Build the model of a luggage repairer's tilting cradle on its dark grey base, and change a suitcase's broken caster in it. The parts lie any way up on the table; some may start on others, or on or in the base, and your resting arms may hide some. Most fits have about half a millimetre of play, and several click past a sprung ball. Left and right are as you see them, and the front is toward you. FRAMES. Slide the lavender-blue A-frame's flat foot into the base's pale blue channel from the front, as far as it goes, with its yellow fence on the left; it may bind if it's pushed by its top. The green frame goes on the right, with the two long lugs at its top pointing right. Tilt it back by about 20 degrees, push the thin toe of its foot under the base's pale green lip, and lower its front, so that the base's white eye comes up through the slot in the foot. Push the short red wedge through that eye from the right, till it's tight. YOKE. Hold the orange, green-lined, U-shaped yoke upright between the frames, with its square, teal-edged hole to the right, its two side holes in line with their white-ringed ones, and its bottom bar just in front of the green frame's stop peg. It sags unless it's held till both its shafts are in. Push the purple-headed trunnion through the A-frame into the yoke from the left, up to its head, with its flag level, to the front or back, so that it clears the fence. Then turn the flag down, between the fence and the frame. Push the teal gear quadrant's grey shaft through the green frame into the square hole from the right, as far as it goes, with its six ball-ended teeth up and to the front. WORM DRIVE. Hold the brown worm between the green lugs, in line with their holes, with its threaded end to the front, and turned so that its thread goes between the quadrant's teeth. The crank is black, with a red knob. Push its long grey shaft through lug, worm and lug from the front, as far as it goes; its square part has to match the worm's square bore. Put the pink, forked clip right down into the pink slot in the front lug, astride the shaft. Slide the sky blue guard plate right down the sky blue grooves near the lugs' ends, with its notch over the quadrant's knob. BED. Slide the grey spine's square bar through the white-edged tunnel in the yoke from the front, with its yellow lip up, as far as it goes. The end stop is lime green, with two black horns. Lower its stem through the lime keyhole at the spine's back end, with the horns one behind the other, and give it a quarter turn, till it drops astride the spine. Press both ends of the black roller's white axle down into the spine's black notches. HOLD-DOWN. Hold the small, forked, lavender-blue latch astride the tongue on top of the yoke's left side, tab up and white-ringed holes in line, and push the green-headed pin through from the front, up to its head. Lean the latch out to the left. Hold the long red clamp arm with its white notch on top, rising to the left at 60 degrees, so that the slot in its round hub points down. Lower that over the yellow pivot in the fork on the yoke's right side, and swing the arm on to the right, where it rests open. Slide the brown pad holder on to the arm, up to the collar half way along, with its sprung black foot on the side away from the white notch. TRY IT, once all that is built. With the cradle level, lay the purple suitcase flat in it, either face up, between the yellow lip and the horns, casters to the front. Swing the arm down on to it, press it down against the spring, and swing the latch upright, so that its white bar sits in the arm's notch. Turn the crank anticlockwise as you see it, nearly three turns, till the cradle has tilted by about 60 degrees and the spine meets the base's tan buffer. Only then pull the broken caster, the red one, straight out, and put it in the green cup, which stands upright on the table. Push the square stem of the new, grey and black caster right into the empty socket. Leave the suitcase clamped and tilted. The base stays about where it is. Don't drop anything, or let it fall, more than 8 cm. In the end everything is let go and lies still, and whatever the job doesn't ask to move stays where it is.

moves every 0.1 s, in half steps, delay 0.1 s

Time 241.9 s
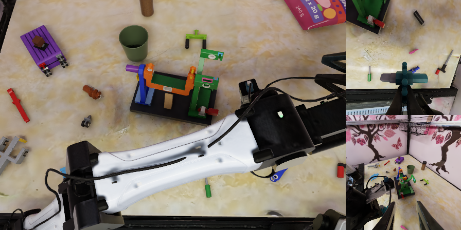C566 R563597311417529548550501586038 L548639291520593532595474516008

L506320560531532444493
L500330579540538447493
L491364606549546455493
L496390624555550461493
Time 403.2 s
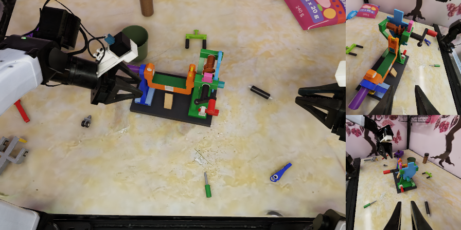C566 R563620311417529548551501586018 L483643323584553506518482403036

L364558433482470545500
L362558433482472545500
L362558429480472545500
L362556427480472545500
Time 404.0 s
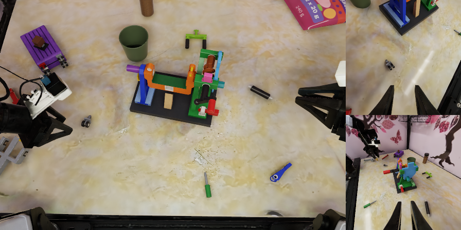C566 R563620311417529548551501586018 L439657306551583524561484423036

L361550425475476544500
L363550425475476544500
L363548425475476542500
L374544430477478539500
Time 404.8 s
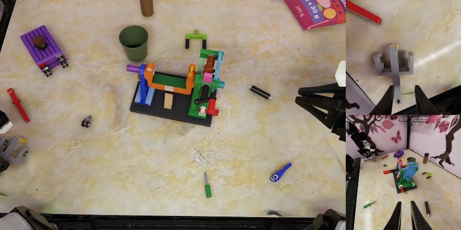C566 R563620311417529548551501586018 L399669289510597520588501452036

L457522467485494510500
L477516477489498505500
L490512481490502501500
L496510486490504499500
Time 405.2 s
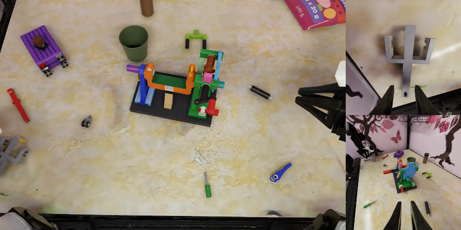C566 R563620311417529548551501586018 L392671286503598518590505457036

L500510486492504499500
L500510486492504499500
L500510488492504499500
L503508490492502497500
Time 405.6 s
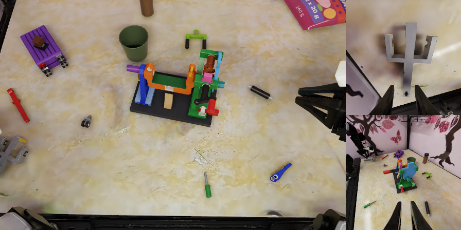C566 R563620311417529548551501586018 L392671285503599517590505457036

L503506492494502497500
L503502494
L503500496
hold
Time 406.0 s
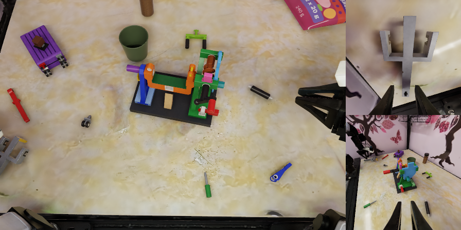C566 R563620311417529548551501586018 L392673284504599514589503455036

hold
hold
hold
hold
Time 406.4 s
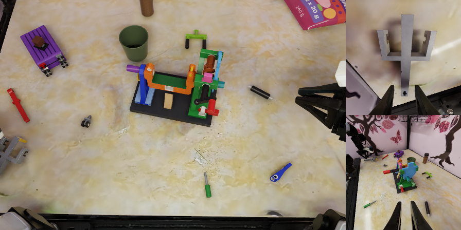C566 R563620311417529548551501586018 L392673284504599513589502455036

L501504506
L502510512502500502500
L504514514
L506518515
L504520514
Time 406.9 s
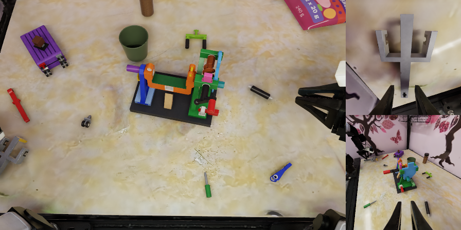C566 R563620311417529548551501586018 L392674284505599513589502455036

L502520514502500502500
L498520512
L498520512
L499520510
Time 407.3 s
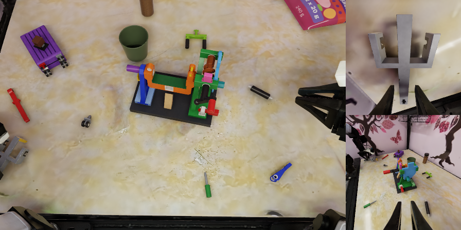C566 R563620311417529548551501586018 L393676284505599513589502454036

L500520512
L501520510
L501520510
L501516508
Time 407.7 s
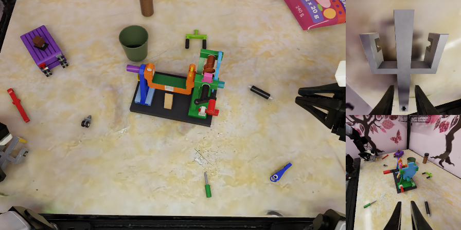C566 R563620311417529548551501586018 L393679285505599513589502454036

L501510508
L499506510
L499504508
L501504508
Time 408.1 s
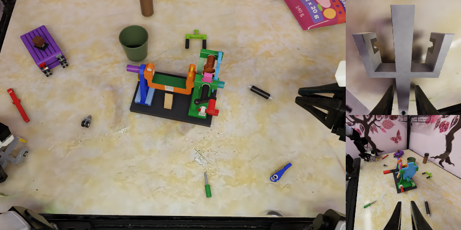C566 R563620311417529548551501586018 L393680285505599513589502454036

L501504508
L503504506
L501502504
hold
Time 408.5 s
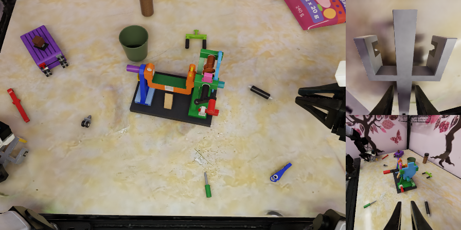C566 R563620311417529548551501586018 L393681285504599514589503454036

L500500502500500498464
L500500500500500498464
L500498500500500498485
L500498500500500498485
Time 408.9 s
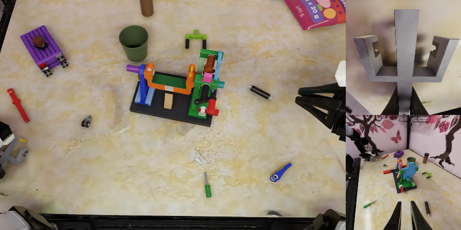C566 R563620311417529548551501586018 L393681285504599514589503455016

L500498500500500498485
L507478495498500496490
L515460490495500495490
L506440497498500498490
L493426507504500503490
L493442507505500505490
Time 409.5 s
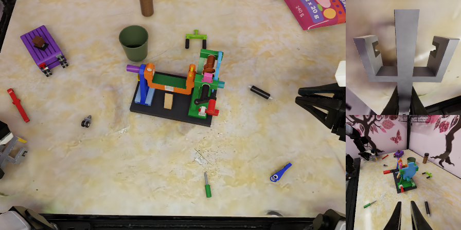C566 R563620311417529548551501586018 L394677285506599512589500455016

L498464502
L505484495
L502486498
L498486500
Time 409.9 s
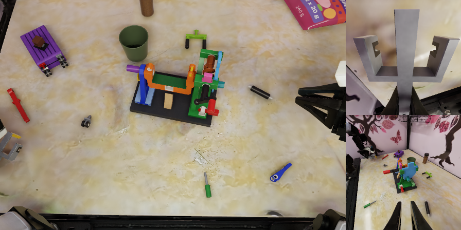C566 R563620311417529548551501586018 L394673285506599512589500455016

L498486502
L497486504
L495490505
L496494502
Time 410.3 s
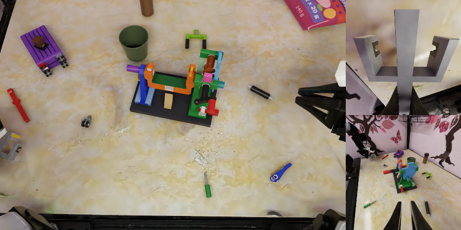C566 R563620311417529548551501586018 L394671285505599513589501455016

hold
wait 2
R497498506496502502500 L493498525511506505490
R493496511493504505500 L485496552519510510490
R488492516491506509500 L481488591534520516490
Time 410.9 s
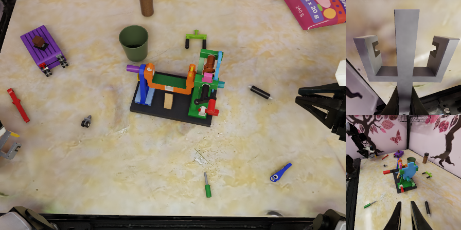C566 R563620312417529548551502586018 L393671286504599514589503454016

R480490517489508511500 L481482621545526518490
R474488519486510514507 L489472647555534519490
R471484522484512516507 L497464662561538518490
R469482528482514518507 L510454670563544516490
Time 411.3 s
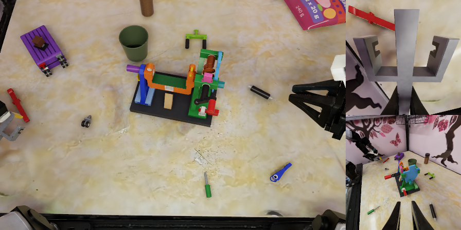C566 R559619312417527548552511585022 L393668302499595531581519445016

R468482530480516519500 L522448671565546516490
R466480535480518521507 L537438665567548516490
R464476537481520523505 L548432657566548514490
R461472539479524527508 L560422650566550514490
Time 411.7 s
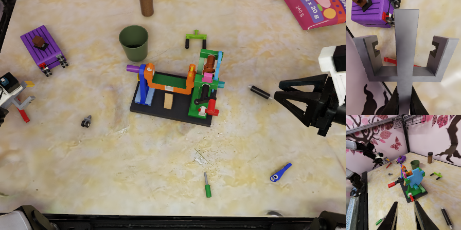C566 R553618314416524548553526580031 L398662325502583555566541436016

R455466542478526531506 L569418642566550512490
R447460545474530536510 L582410633566552512490
R444456550473532540507 L590404623566552510490
R440452550471534542511 L601398608568554509490
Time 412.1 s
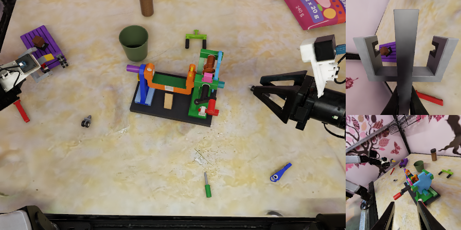C566 R543617316416521550553546571042 L410653344515566573548560436016

R438454554468536547507 L605396597568554507490
R436456555466536547511 L613394582568554507490
R436454555466538549508 L618392572567554505490
R436450553468538548512 L624388557567554505490
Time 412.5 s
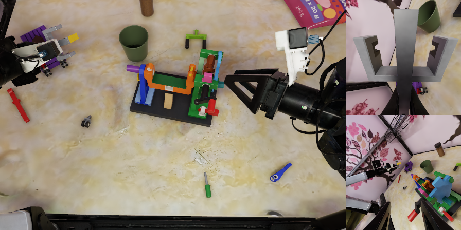C566 R530616320417518553549569553056 L427641357535546582530577443016

R434438555470538550508 L627386544567554505490
R435426557472538552511 L631388528567554503490
R435418557475538554508 L631390513569554503490
R432420553475538556512 L631394497567554501490
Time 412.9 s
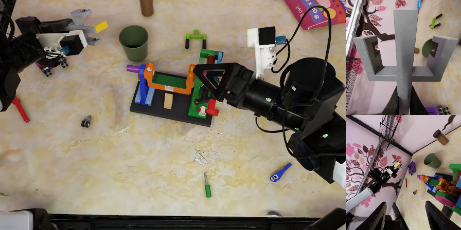C566 R517616323420518558541587529071 L449628362556526579517590459016

R432424551473536554508 L629396485567552501490
R435428547476534551510 L618404477563548500490
R441428544478530549506 L605412470558544499490
R453432538483526542507 L585430471550536500490
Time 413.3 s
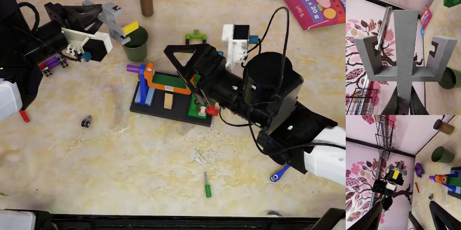C566 R504613327425516564526596507084 L470615359576507565509597479016

R458436534489524538500 L571440473544532498490
R467442526494518531500 L552456479536524499490
R472448520499514524500 L538466485530516498490
R484452518505512520500 L521478493522510499490
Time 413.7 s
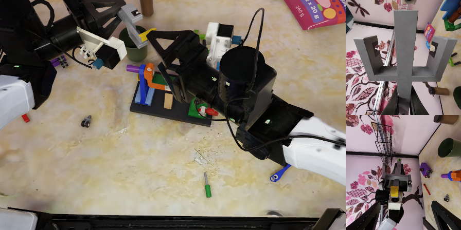C566 R497611330427514567515599495090 L481608355585497552508599492016

R492454515508510515500 L512484498518504500490
R498458512508508513500 L504490503514502500490
R498458512510508513500 L503492506512500498490
R497458510510508513500 L503492506512500498490
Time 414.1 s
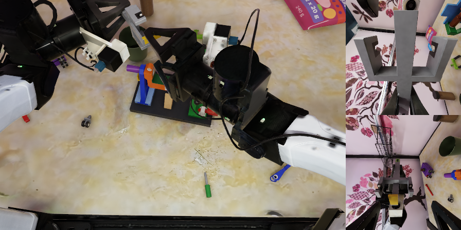C566 R496610330428514568512599493090 L483606353587495550508600496016

R497458510511506511500 L503492506512500498490
R497462508509506511500 L501494506508500499490
R499472506507504507500 L501494504506500499490
R499486504505502505500 L500494502
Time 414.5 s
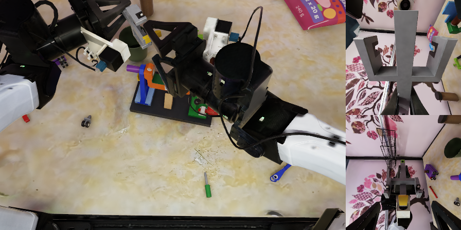C566 R496606331430509571508600495090 L484606354587493549508600499016

L500496500
hold
R500504498
R500504498
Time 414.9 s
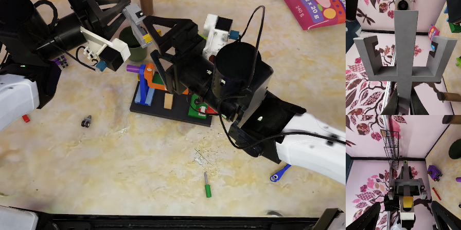C566 R495604332430506571506600497090 L484605354587492549509600501016

R500504498
R500506498
R500504498
R500504498
R500504498
R500504498
R500504498
R500504498
R500504498
R500504500
R502504500
R502504500
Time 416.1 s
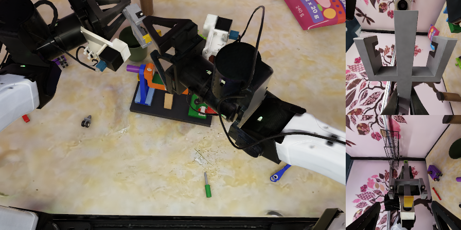C566 R495604332430506571506600497090 L484605354587492549509600500016

R494506513
R489508524
R486508532498502498500
R488496530
R491482525
R493480523
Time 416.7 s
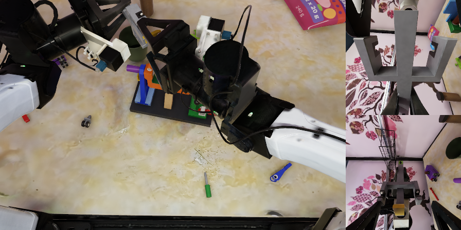C566 R493608334430509571508600495090 L484606354587492549509600500016

R491486525
R491492525
R491492525
R493488525
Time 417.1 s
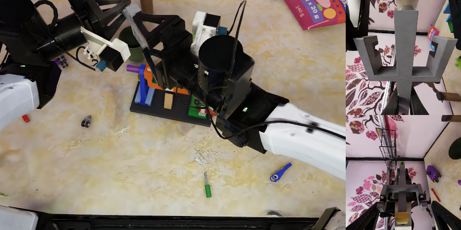C566 R491607336430509571508600495090 L484606354587492549509600500016

R497486521
R500486516
R502488514
R502488514
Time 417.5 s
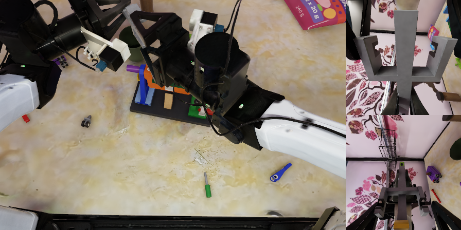C566 R490607337430509571508600495090 L484606354587492549509600500016

R504488514
R502488514
R503488510
R501492506
hold
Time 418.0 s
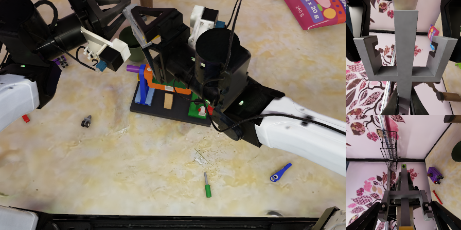C566 R490606339431508572507600496090 L484606354587492549509600500016

hold
hold
hold
R500500500500500498460
R500500500500500500460
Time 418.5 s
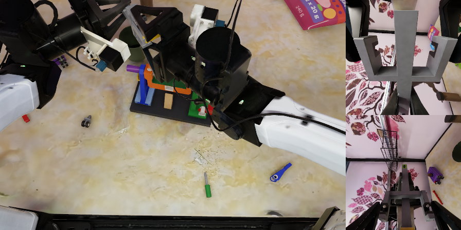C566 R490606339431508572507600496080 L484605354587492549509600500016

R500500500500500500460
R500500500500500500460
R500500500500500500460
hold
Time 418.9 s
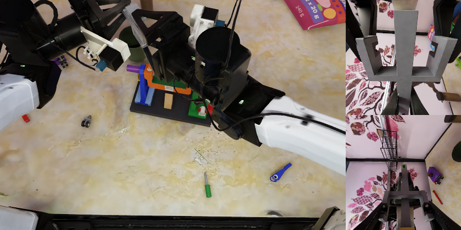C566 R490606339431508572507600496072 L484605354587492549509600500016

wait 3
L500500500502500502514
L500500500502500502510
L500500500500500500508
hold
hold
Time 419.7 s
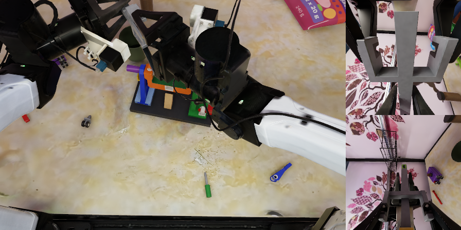C566 R490606339431508572507600496072 L484605354587492549508600501025

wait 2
L485500492
L474502483500502500500
L469502478
L471508480
L474508483
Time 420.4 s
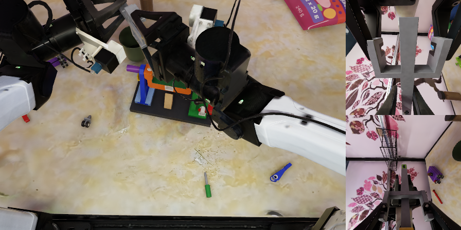C566 R489606339430508571507600496072 L482604353587492548508600502025

L476510485
L474510487
L474510487496498499500
L474510487
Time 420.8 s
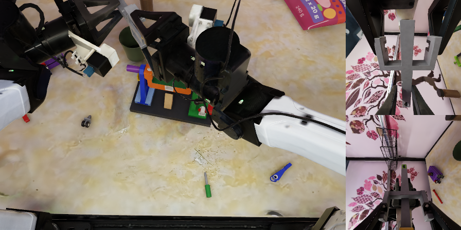C566 R489606339430508571507600496072 L479604351588492548508600502025

L474512487
L479514491
L485516494
L491516495494498499500
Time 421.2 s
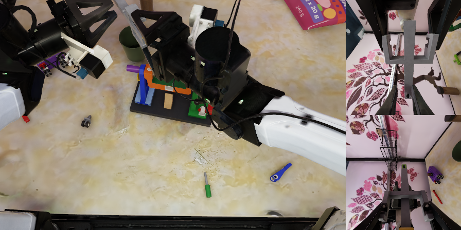C566 R490606339430508571507600496072 L476604350587492548508600503025

L491516495494498499500
L491516495494498499500
L492512497
L496506499
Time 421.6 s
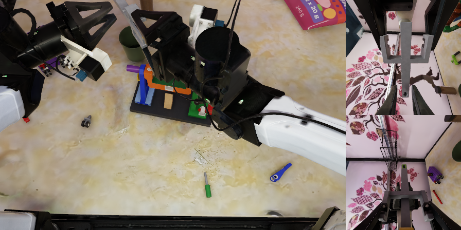C566 R490606339430508571507600496072 L475605349587492549508600501025

hold
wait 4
R518504498499500496490 L496512501490500501500
R534510498499498494490 L490522499480500501500
R567520491499506478490 L481536496466498498500
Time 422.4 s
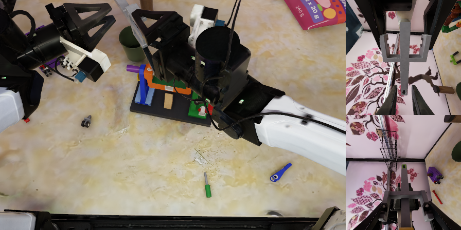C566 R491606340431508572507600496072 L475606349587493549508600499025

R592528482499514462490 L475546495453498498500
R573516456503524433490 L470552488443498497500
R551508439508532408490 L465558482437498494500
R523498428511536396490 L466556474434498492500
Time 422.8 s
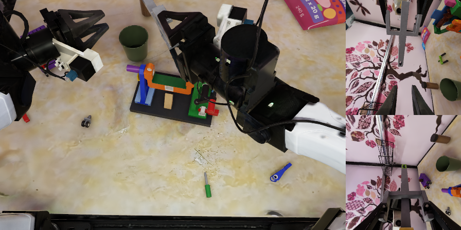C566 R503606337440518578523597495072 L470611348585501552510598481025

R512488424515538393490 L468552470434498490500
R515502429517540397490 L471550461434498488500
R516524435517544399490 L472546457434498486500
R511584448512540408490 L474540453435498484500
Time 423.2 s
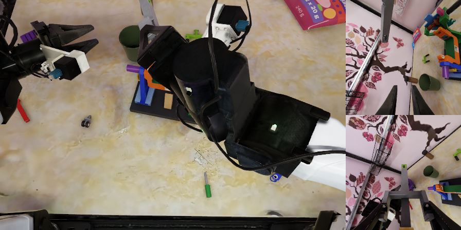C566 R499597323461531587559581498072 L464618344583513554515588455025

R508622455512536420490 L477536448435498482500
R517646461511532428490 L481528444437498480500
R519652463510530434490 L484522440437498478500
R519652461510528438490 L486516437439498478500
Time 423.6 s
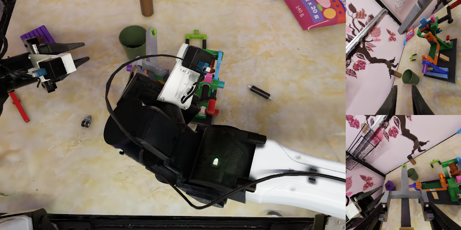C566 R496612315485536592583555492072 L458624337582523553524570433025

R521646459510526440490 L490510435440498475500
R526642454512526438490 L491504433442498473500
R530638454512524438490 L495500430442498471500
R523624457514522440490 L499492430444496469500
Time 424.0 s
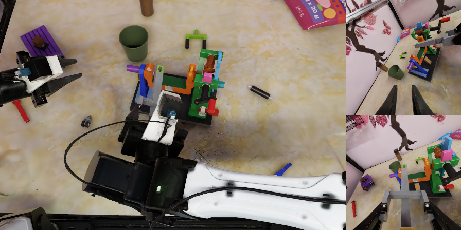C566 R495636308505537593594530483072 L455627329582529550534546418025

R515608458517520443490 L501488429446496469500
R511582476516514454490 L503484433452496468500
R513562492515508460490 L504480439456496469500
R522524511512504468490 L508478449462496473500
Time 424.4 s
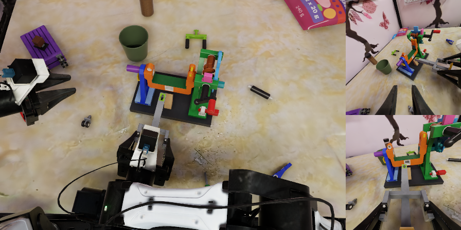C566 R493657303520533592596511475072 L453628319582531547543521412025

R515500520511500478490 L509476457469498476500
R517490522510498481490 L508474469479500480500
R521490520510498481490 L507474477486500484500
R522490511507498479490 L506476485492502485500
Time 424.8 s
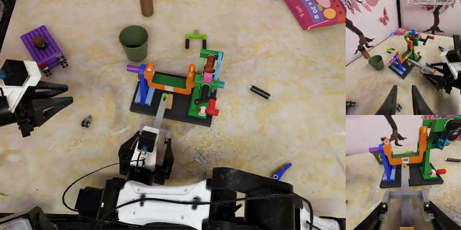C566 R493660305523530592596509473072 L453627314583532546547505412025

R521488503508498481490 L507476489496502488500
R518486502508496481490 L507478493499504490500
R518486502508496481490 L507480495499504490500
R518486500508496481490 L507480495501504490500
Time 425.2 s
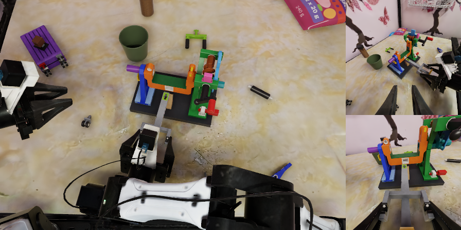C566 R493660306523530592596508473072 L453627313583532546548502412025

R518484500508498483490 L508478497501504492500
R516484500506498485490 L506482497501502492500
R512486500504498487490 L504488498
R510492499501500492490 L502496498
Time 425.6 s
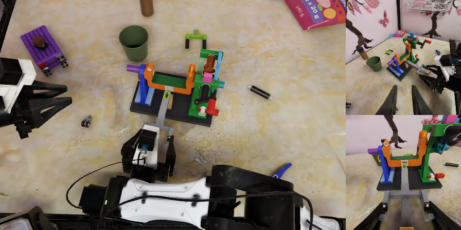C566 R495659306524526593597503474072 L454625312584529545547501412025

R504492499
R502496498
R498498498
R496498501
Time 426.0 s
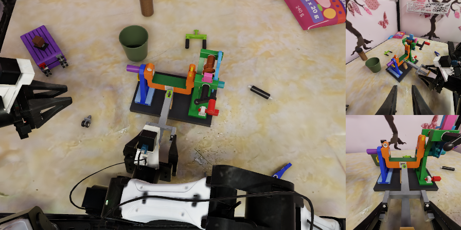C566 R496658306525525594597499474072 L454624312585528545547500412025

R494498501
R494498501
R494498501
R496500501
hold
